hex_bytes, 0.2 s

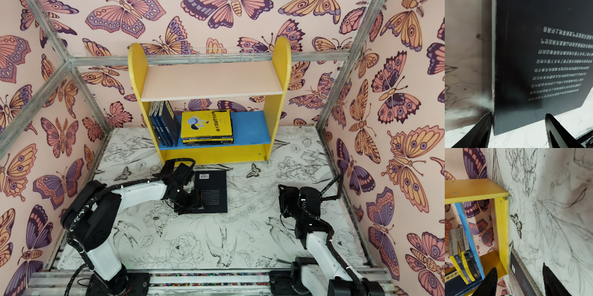R 216 788 425, -23 51 83, 10 86 -50, 48. L -115 857 391, 41 91 3, 90 -41 14, 59. Camera 882, -1 77 64, 100 1 0

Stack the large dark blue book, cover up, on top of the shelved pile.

8008008008008008007C67C385582980683E7525CB
